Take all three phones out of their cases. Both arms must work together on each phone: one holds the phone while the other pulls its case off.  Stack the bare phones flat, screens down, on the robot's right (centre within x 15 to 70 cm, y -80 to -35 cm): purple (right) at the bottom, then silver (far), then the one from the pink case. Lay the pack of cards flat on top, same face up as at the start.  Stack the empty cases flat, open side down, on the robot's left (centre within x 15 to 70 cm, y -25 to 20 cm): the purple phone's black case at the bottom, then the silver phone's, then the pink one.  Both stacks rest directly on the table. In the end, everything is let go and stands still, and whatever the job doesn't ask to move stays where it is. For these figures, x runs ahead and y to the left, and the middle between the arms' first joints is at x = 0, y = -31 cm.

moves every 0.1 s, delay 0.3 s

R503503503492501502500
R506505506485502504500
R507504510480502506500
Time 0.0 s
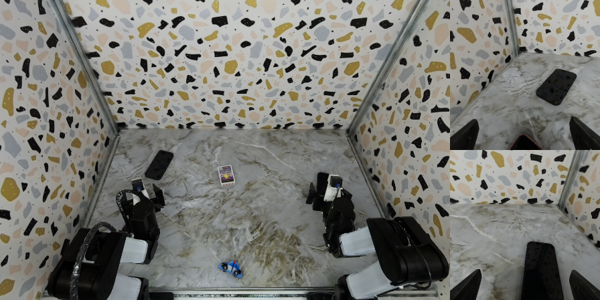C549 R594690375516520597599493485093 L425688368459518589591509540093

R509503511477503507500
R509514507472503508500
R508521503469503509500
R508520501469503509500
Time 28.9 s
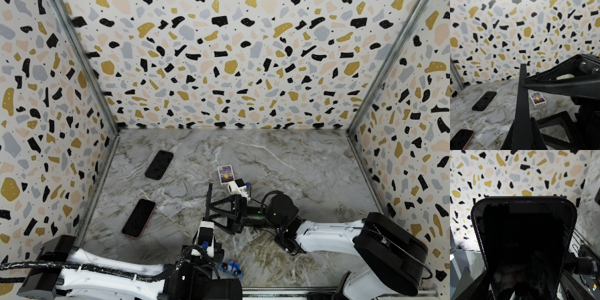C549 R489656330401490506490599501073 L489655324506499600599512494009

R480490491501495501490 L525512491489509488492
R481491491501495501490 L525513491489509488492
R481491491501496500490 L526513491489509487492
R481491491501496500490 L525512491488509487492
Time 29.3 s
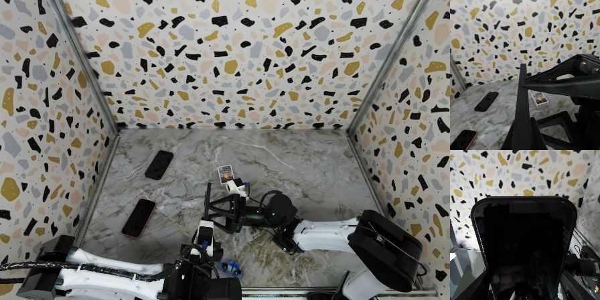C549 R489656331401488505488599501073 L488655324506499600599513495009

R481491491501496500490 L525512491488509486492
R481491491501496500490 L525511491488509486492
R482490491501496501490 L525511491488509486492
R482490491501496501490 L525511491489509486492
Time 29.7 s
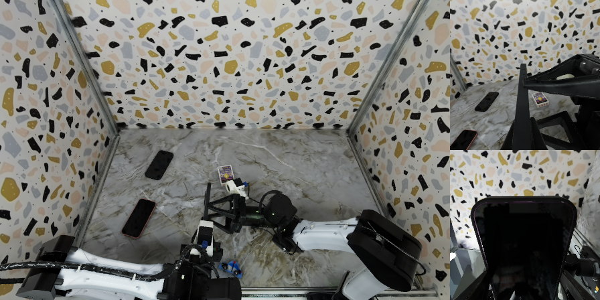C549 R488656331401488505488599501073 L488655324506499600599513495009

R482490491501496501490 L526510491489509486492
R482490491501496501490 L526511491489509487492
R482490491501496501490 L526511491489509487492
R482490491501496501490 L526511491489509487492
R500500500500500500490 L526511491489509487492
L526512491489509487492
L526512491489509487492
R496498499 L524510491489509487492
R495497499 L523509491489509488492
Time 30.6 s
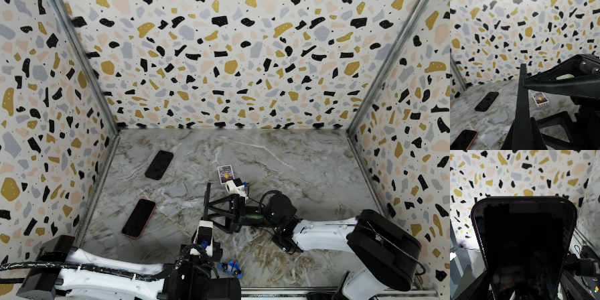C549 R489656331401488505488599501073 L488655324506499600599513495009

R495497499 L523509491490509488492
R500498497499502498490 L523509491490509488492
R504500496497504495490 L523509491490509488492
R503501496497504495490 L522509491490509488492
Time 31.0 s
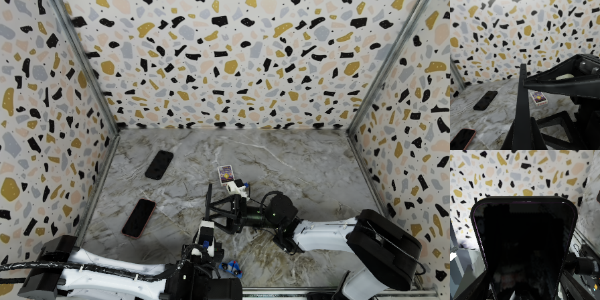C549 R489657331401488505488599500073 L489656324506500600599513494009

R503501496497505495490 L519509492491508489492
R503500497497505495490 L516508494492507491492
R504501497496506495490 L514507495493506492492
R504501497496506495490 L512506496493505493492
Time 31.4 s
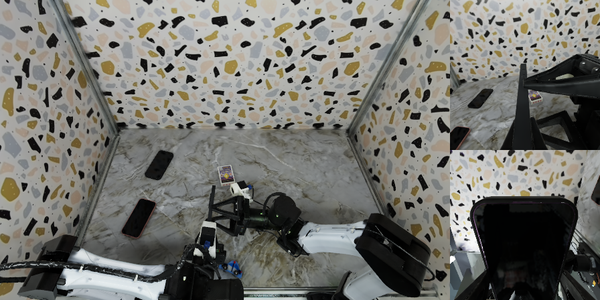C549 R492657330401491507491600498073 L491657324509502600599510491009

R503501497497506495490 L509506496494504494492
R503501497497506494490 L507505498495503495492
R503500498497505495490 L505504499497502497492
R501498499498504497490 L504502499
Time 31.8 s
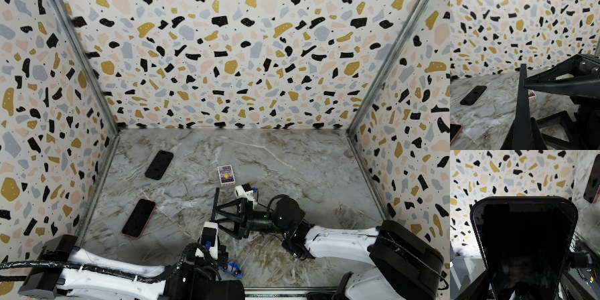C549 R494658329401496511495600494073 L493658323512505599599505487009

R499497500500503498490 L502501500
R498497500
R497496500
R497496500
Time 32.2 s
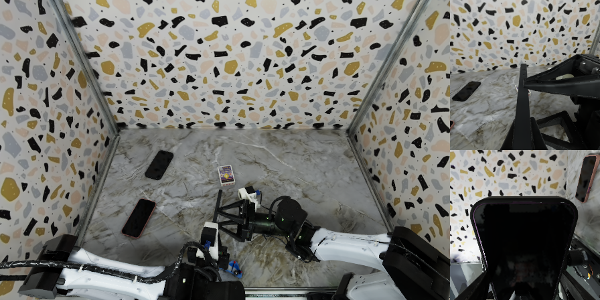C549 R496660328401500514499600491073 L495658322515508599599501485009

R497496500
R497496500
R497496500
R497496500
R497496500
R497496500
R497496500
R497496500
R497496500500502500516
R497496500500502500516
R497496500501502500513
R499496501 L493497503503497503492
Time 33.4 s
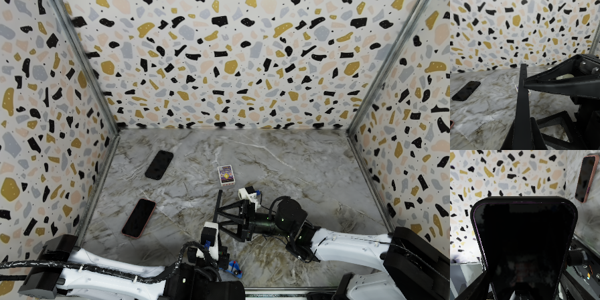C549 R496660328401501514499600491074 L495659322515508599599500485009

R500496501 L490495504504496504492
R500496500 L490495503504496504492
R499496500 L491496503504497504492
R499497500 L492497503504497503492
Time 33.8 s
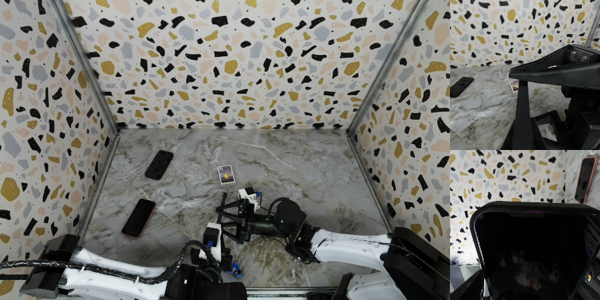C549 R495660328401501516499600491087 L497660321518512598598497482009

R499498500 L493497502504497502492
L494498502503498502492
L495500502
L497501501
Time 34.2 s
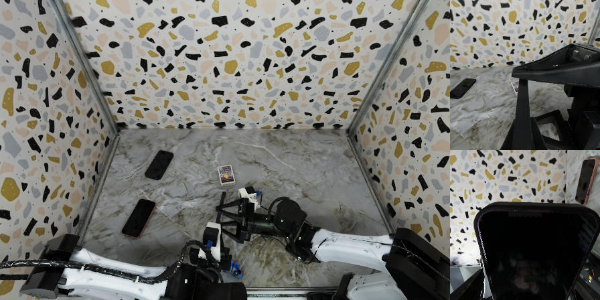C549 R495659328401501516499600491087 L496659321517511598599499483009

L498502501
hold
hold
hold
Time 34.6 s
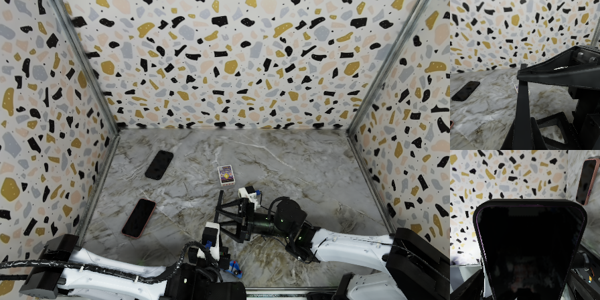C549 R495659328401500516499600492087 L495658322515509598599501484009

hold
hold
hold
R513500498
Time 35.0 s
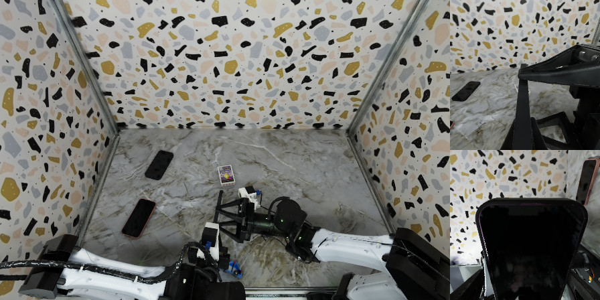C549 R495659328401500516499600492087 L495659322515508598599501484009

R526500496
R537499488
R543500482
R533502470499497497500
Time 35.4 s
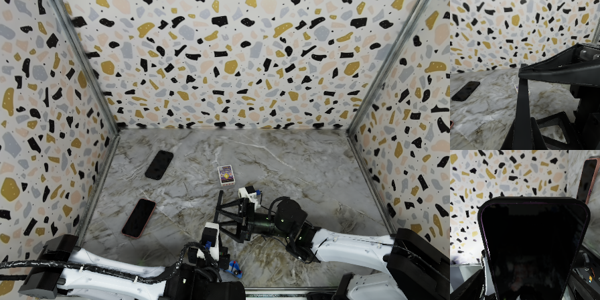C549 R496658328401500516499600492087 L495658322515508598599500485009

R523508463498495495500
R514513463496495493500
R514519462496495492500 L501508500494503501492
R516524464496497491500 L501514501489506501492
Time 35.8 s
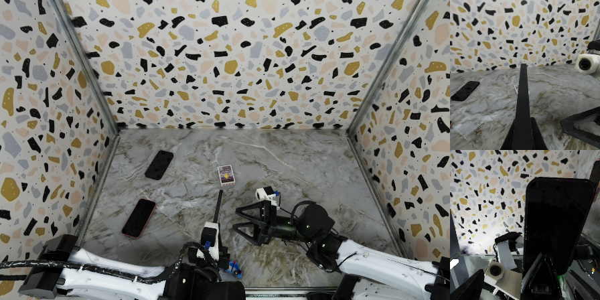C549 R508650322401493516493600498087 L495658322515508599599500485009

R518525468496499491500 L501518502486508500492
R520528470496499490500 L502519500484511499492
R521532473496500490500 L507518497483513499492
R521536476496500489500 L511517495483514498492
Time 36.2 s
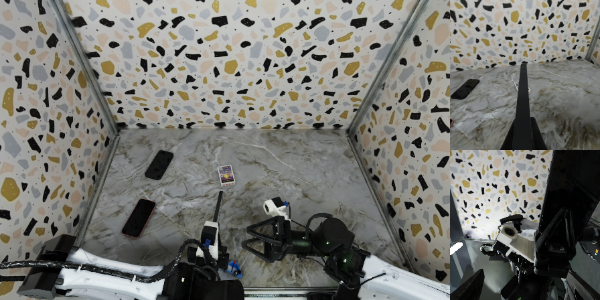C549 R514645307401492507492600500087 L494660322517512598599501483009

R522541477497500489500 L514516493484516497492
R523543479498500489500 L516515491485517496492
R522546481498500488500 L517513490486518495492
R511542492497501488500 L521509487486521493492
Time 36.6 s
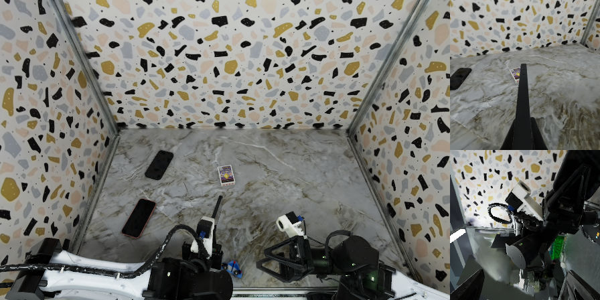C549 R522644294401490501490599502087 L492665323524526593597500475009

R501537502497503488500 L523507484485524492492
R494535508496504488500 L526502479487528490492
R494529508497504491500 L529497476489531488492
R495524507498503492500 L531491472493533487492
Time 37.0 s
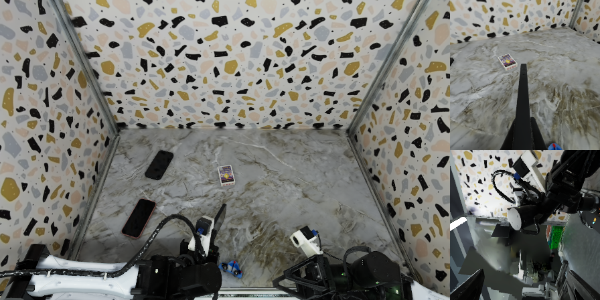C549 R530647286401490497490599503087 L493671322536538585593496462009

R495522506498503493500 L532486471495533486492
R496517504498502495500 L532479468498534484492
R497511503499501497500 L531474467499534482492
R498505502 L529469466502534481492
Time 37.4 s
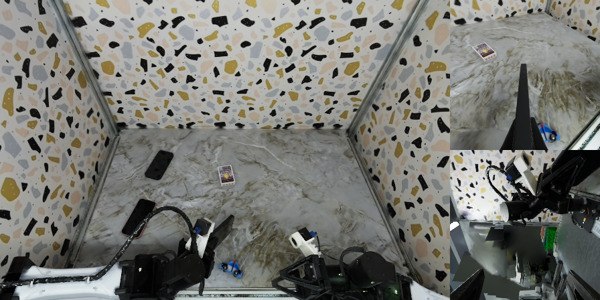C549 R530652287400496499496600501087 L495675317555545570582489443009

L528464464505534479492
L525459463508534478492
R500498499 L523456462510534477492
R500498499 L520452461512533477492
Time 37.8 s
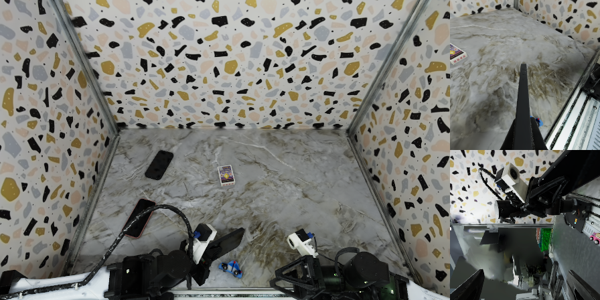C549 R529656288400500501500600500087 L498675311573543553564483425009

R500498499 L517450460513533476492
R500498499 L514449461514531476492
R500498499 L511450464515528476492
R500498500 L509452466514525477492
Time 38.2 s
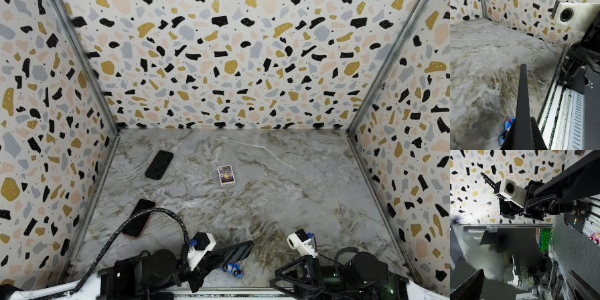C549 R529656288400500501500600500087 L500672304587533535543483411009

R500498500 L508454472511520479492
R500498500 L506455475510518480492
R500498500 L505455477510517480492
L504456477510516480492
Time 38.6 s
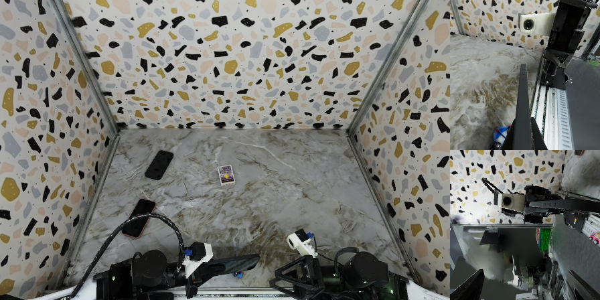C549 R529656288400500501500600500087 L501669297595523521524488404009

L503456477511516480492
L502455476511516480492
L502456477510516481492
L502457480509514482492
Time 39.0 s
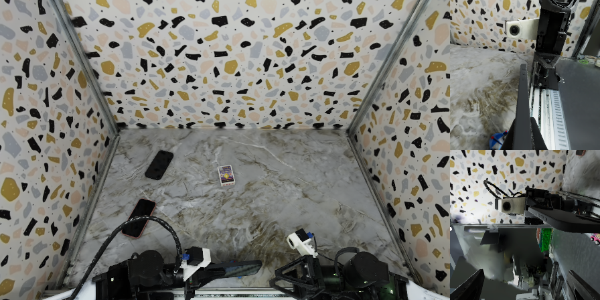C549 R529655288400500501500600500087 L501668294597518514516491402009

L502460483507512483492
L502461484507510484492
L502462485506510484492
L502462485506509484492
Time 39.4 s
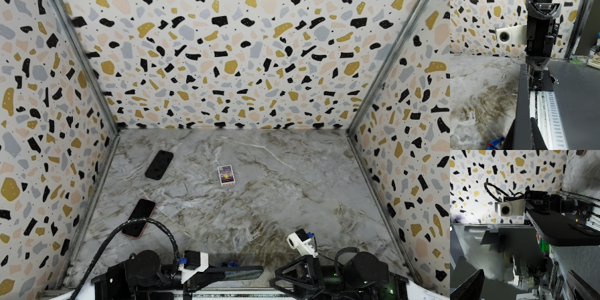C549 R529655288400500501500600500087 L501666292599515508509495401009

L501464487505508485492
L501468490505506487492
L501473493504504489492
L500478496503502491492
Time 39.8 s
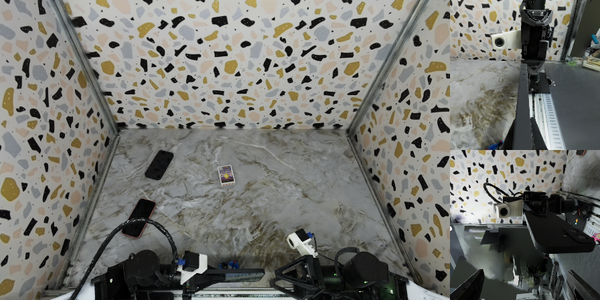C549 R529655288400500501500600500087 L501664290599511505505496400009

L500483498502501494492
L500488500501500496492
L500492501
L500495501
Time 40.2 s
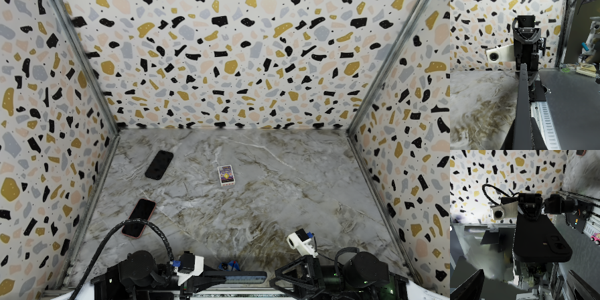C549 R529655288400500501500600500087 L501659288600503501501498400009

L500497501
L500498501
L500498501
hold
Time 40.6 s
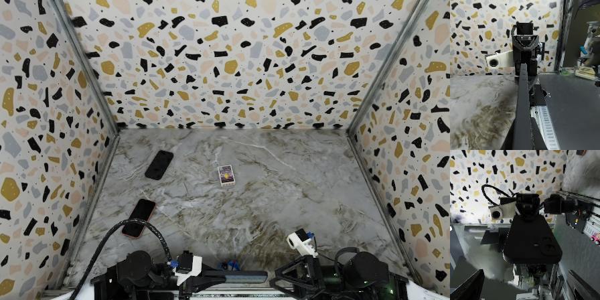C549 R529655288400500501500600500087 L501657288600500500500499400009

hold
L500503501
L500503501
L500503501
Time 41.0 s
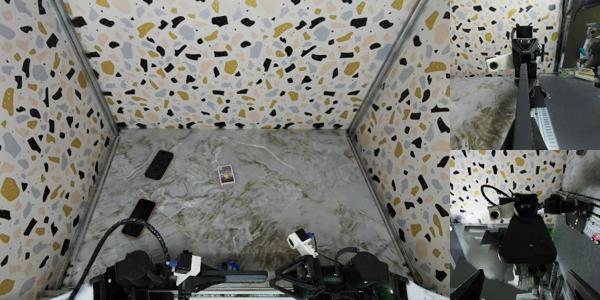C549 R529655288400500501500600500087 L501656288600499500500500400009

L500503501
L500503501
R494500499 L500503501
R487500499 L500503501
R483500500 L500503501
R483498500 L500503500
R487494502501503503500 L500502500
R492491502501503504500
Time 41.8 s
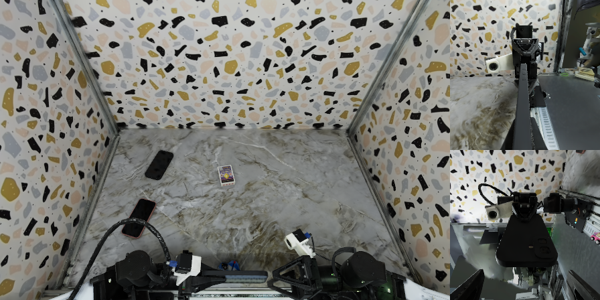C549 R527656288400501499501600500087 L501656288600500500500500400009

R493491503501503504500
R493493503501503503500
R491495502500502502500
R491495501
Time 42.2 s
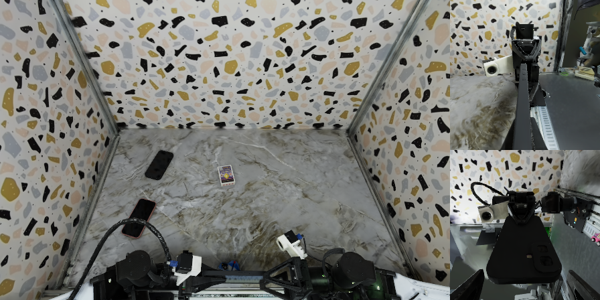C549 R522657287400502499502600500087 L501656288600500500500499400009

R493494501500501503500
R496492500501501504500
R499491500501501504500
R500493500
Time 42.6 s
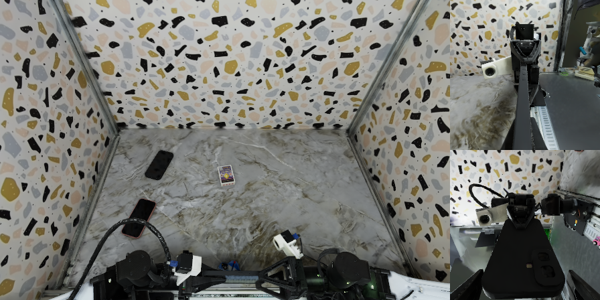C549 R520657288400503500503600500087 L501656288600501500500499400009

R500496501
R500497500
R500497500
hold
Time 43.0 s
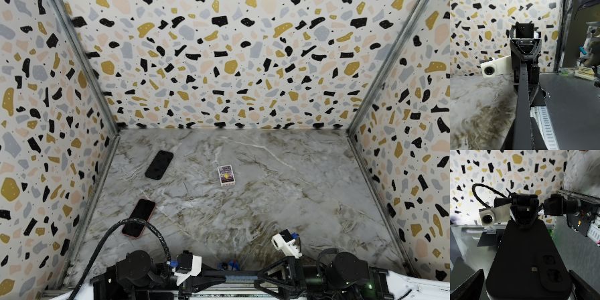C549 R519656288400501500501600500087 L501656288600501500500499400009

hold
hold
R500499501500500500460
R500499500500500500460
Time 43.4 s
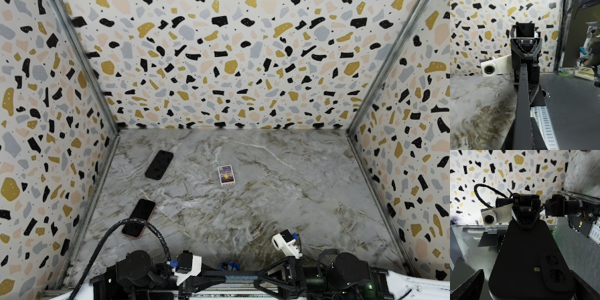C549 R519656288400500500500600500087 L501656288600501500500499400009

R500497500500500501472 L500503500
R500497500500500501472 L500503500
R500497500500500501472 L500503500
R500497500 L500503500
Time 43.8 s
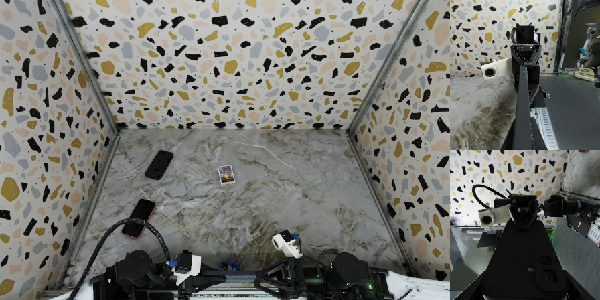C549 R519656288400501501501600500074 L501656288600499500500499400009

R500497500 L500503500
R500497500 L500503500
R500497500 L500503500
R500497500 L500503500
R500497500 L500503500
R500497500 L500503500
R500497500 L500503500
R500497500 L500503500
R500497500 L500503500
R500497500 L500502500
R500497500 L500502500
R500497500 L500503500
R502497500 L500502500
R504497500 L500502500
R506498500 L500502500
R507500499 L500502500
R507500499 L500502500
R507500499 L500502500
R506500499 L500502500
R506500499 L499502500
R506500500 L499502500
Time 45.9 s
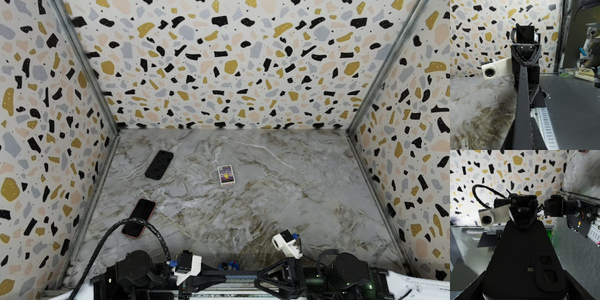C549 R519656288400501501501600500074 L501656288600500500500499400009

R505500499 L499502500
R505500499 L499502500
R505500499 L499503500
R506500499 L499502500
R506500499 L499502500
R505500499 L499502500
R505500499 L499503500
R505500499 L499502500
R507500499 L499502500
R509500499 L499502500
R511500499 L499502500
R512500499 L499502500
R511500500 L498503500
R509500500 L498505500
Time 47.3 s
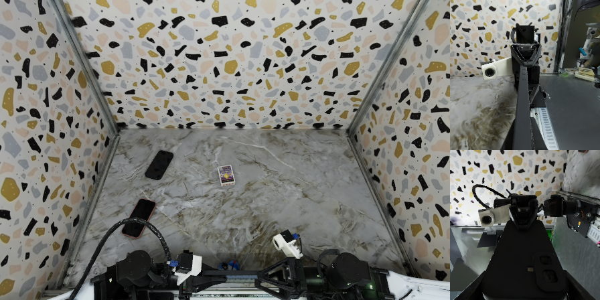C549 R519656288400501501501600500074 L502656288600500500500499400009

R509500499 L497504501
R509500499 L497504501
R508500499 L497504500
R508500499 L497504500
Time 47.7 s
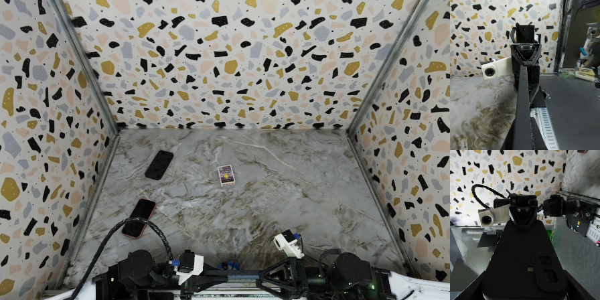C549 R520656288400501501501600500074 L502656288600500500500499400009

R508500499 L497504500
R508500499 L497504500
R508500499 L497504500
R508500499 L497504500
R508500499 L497504501
R508499499 L497504501
R508499499 L497504501
R510500499 L497504501
R512499499 L497504500
R514499499 L497504501
R516499500 L496504501
R515499499 L496503500
R515499499 L496503500
R515499499 L496503500
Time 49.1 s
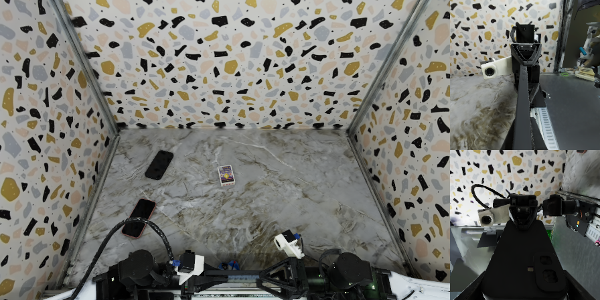C549 R520656288400501501501600500074 L503656288600500500500499400009

R515499499 L496503500
R515499499 L496503500
R515499499 L495503500
R514498499 L495503500
R514498499 L495503500
R514498499 L495502500
R514498499 L495502500
R514498499 L495502500
R514498499 L495502501
R514498499 L495502501
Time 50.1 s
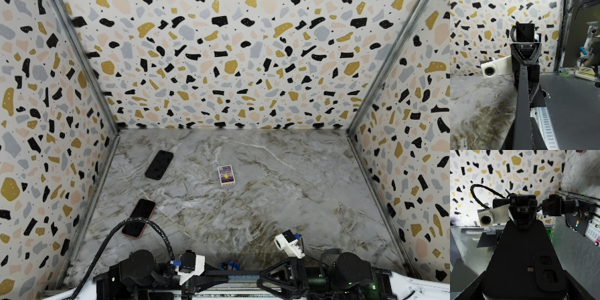C549 R521657288400502501502600499074 L503656288600501500500499400009

R511498499 L495502500
R508498499 L495502500
R505498499 L495502500
R502498499 L495502500
R502498499 L495502501
R499498499 L495502501
R497498499 L496502501
R498498498 L497502500
R500497499
R502497500
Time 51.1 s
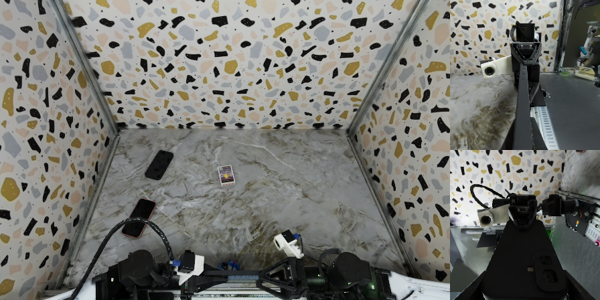C549 R520657288400502501502600499074 L502656288600501500500499400009

R502497500
R502497500
R502497500
R502497500
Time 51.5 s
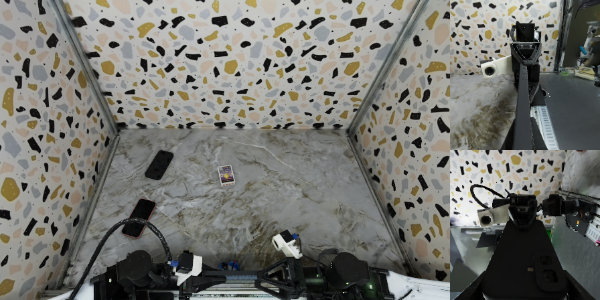C549 R519657288400502500502600499074 L501657288600501500500499400009

R502497500
R502497500
R502497500
R502497500
R502497500
R502497500
R502497500
R501497498501499501490 L499499498501501499492
R501497496501498501490 L499499496501503499492
R501497494500497501490 L499499494501504499492
R502497491500495501490 L500499492500505500492
R502497490500494501490 L500500490500506500492
R501497488500493501490 L500500488500507500492
R501497486500492501490 L500500487500508500492
R501497484500491501490 L500500485500509500492
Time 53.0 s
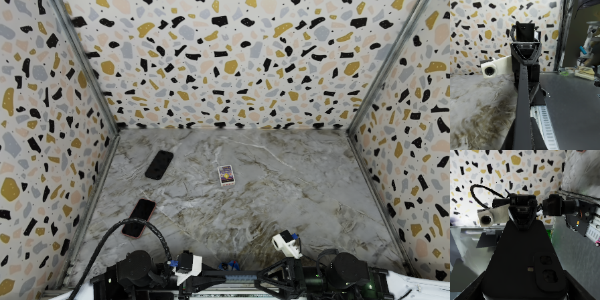C549 R519657288400502500502600499074 L501657288600501500500499400009

R502496484500491501490 L500500485500509500492
R502496485500491501490 L500500485500509500492
R502496485500491501490 L500500486500509500492
R502496485500491501490 L500500486500509500492
R502495485500491501490 L500500486500509500492
R502496487500492501490 L500500487500508500492
R501497489500494501490 L500500489500507500492
R501497493501496501490 L500500491500505500492
R501497496 L500500494500504500492
R501497499 L500500496
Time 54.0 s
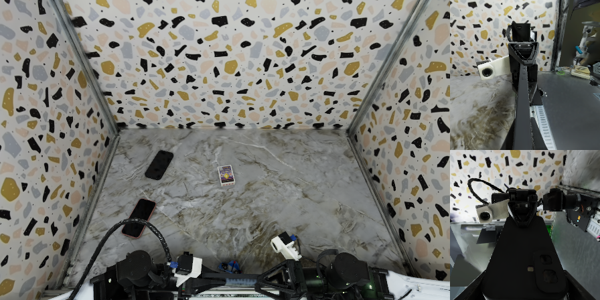C549 R519657285400502495502600499074 L501657286600501496496499400009

R501497501 L500500497
R500498503
R500498504
R500498504
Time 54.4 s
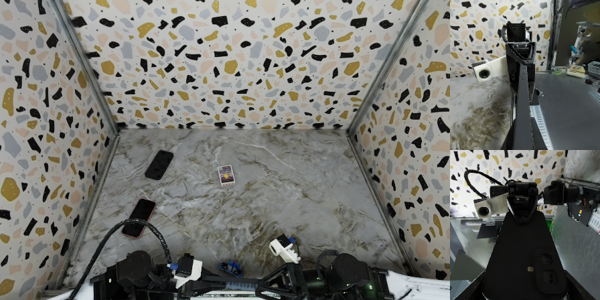C549 R519657283400502491502600499074 L501656285600501493493499400009

R500497504
R500498504
R500498505
R500498505
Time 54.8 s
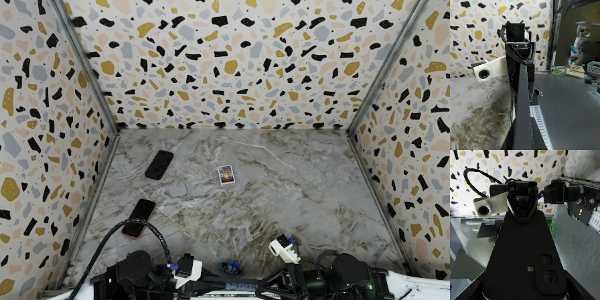C549 R519657283400502490502600499074 L501656284600501493493499400009

R500498505501503501515
R500498505501503501515
R500498505501503501513
R499500508500505499500 L500498507500496499492
R499500509500505499500 L501498508500495499492
R499500509500505499500 L501498508500495499492
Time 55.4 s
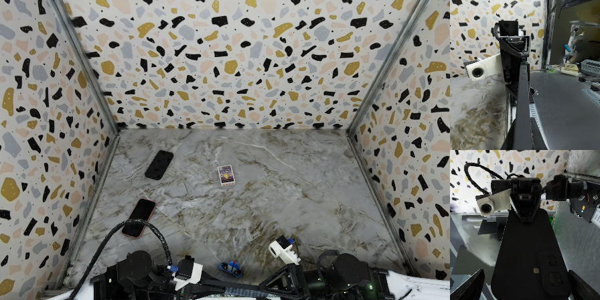C549 R519656281401501487501600499087 L501657282599502488488499401009

R499500508500505500500 L501498508500495499492
R500500507500504500500 L501498507500495499492
R500500504 L500498506500496499492
L500499505
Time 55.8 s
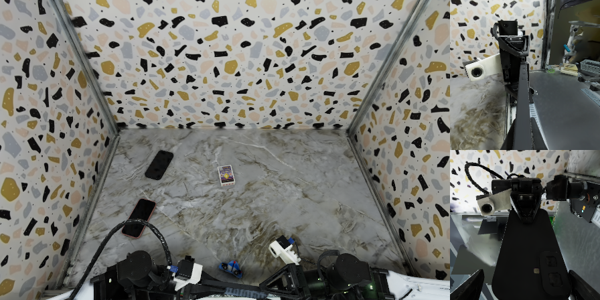C549 R519656282401500488501600499088 L501657282599502488488499401009

L500499503
hold
hold
R509500500
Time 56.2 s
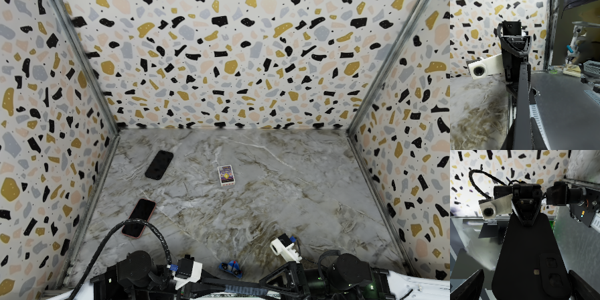C549 R520656283400500492500600500088 L501657283600501490490498400009

R519500501
R521503499505498500500
R519506494511496500500
R509511489517494499500 L500505497500502502492
R503516488521494497500 L500505496500503502492
